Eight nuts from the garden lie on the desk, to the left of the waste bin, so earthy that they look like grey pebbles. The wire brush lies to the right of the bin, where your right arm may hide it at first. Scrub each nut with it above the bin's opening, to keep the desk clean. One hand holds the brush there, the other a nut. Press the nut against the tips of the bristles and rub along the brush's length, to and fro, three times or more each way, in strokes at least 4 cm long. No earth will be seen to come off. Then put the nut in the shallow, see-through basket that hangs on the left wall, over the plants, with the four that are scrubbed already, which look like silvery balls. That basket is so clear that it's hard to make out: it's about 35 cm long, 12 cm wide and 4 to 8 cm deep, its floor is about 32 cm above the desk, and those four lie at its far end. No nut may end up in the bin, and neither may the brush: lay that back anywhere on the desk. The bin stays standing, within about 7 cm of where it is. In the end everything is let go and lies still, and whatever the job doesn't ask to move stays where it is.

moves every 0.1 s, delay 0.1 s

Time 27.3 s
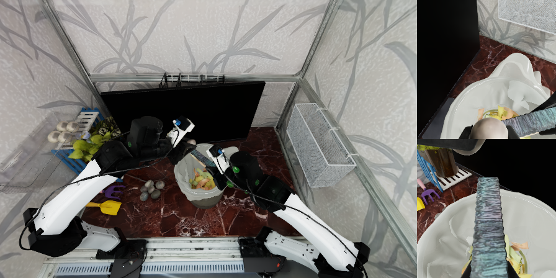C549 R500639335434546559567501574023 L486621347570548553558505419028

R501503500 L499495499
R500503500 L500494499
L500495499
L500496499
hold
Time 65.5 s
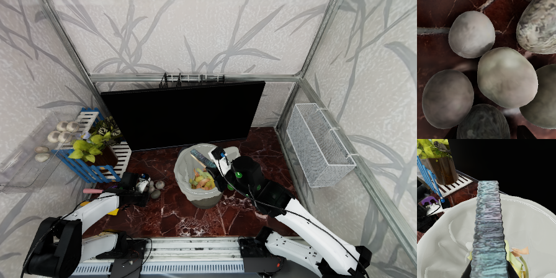C549 R500640335432539562567501574023 L417722337511594534596499471050

L497498504501497501500
L497498503500497501500
L497499502500497501500
L498499502500497500500
L498499502
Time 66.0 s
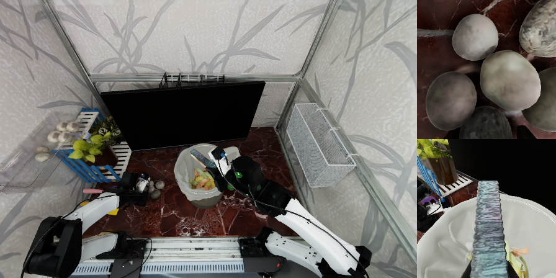C549 R500640335432539562567501574023 L417721338510593534596500472050

L499499502
hold
hold
hold
hold
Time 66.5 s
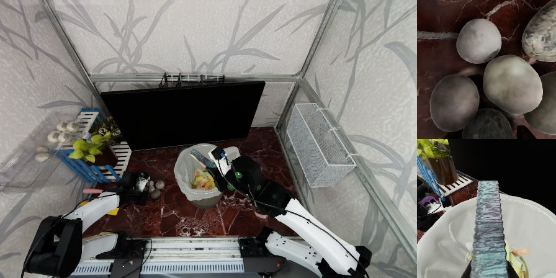C549 R500640335432539562567501574023 L417721338510593535596500473050

L500501499499500500460
L500501499499500500460
L500501499500500500462
L501500499500500500462
L501500499500500500462
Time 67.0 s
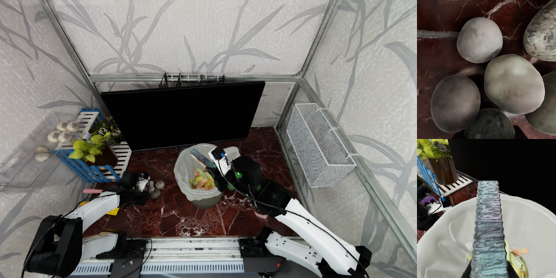C549 R500640335432539562567501574023 L417721338509593534596500473038

L499491491497500500490
L498481483493500501490
L501460483496502500490
L505445486499504499490
L513435488504508498490
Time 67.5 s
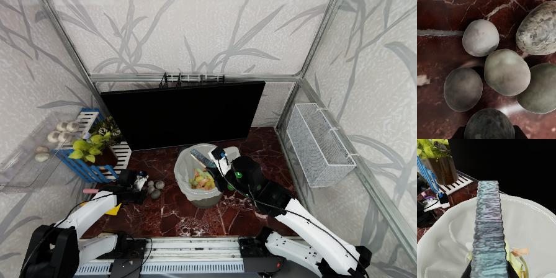C549 R500640335432539562567501574023 L416713337509594534596500474038

L522432488506512497490
L529432488508515495490
L531432489509516494490
L533432491510517494490
L535431493511518493490
